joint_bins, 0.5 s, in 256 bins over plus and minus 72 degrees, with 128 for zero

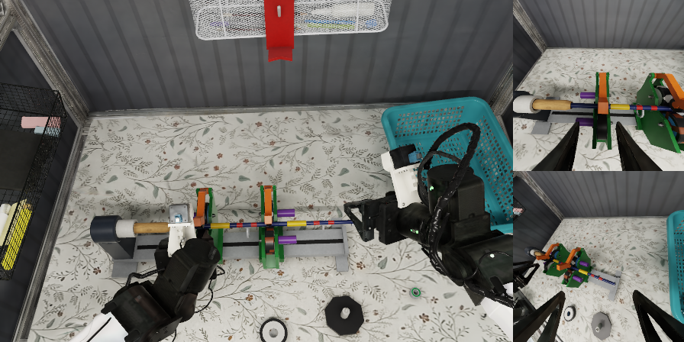R joints 14 66 60 -32 -18 10, 322 -158 263, 63 50 -59, 39 -86 -32, 91. L joints -43 65 42 -21 -38 -29, 294 172 186, 83 6 -55, 5 -100 -3, 46. Camera -16 -7 924, 53 7 -85, 2 -100 -7

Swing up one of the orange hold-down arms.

128 128 128 128 128 128 255 135 136 128 140 134 134 129
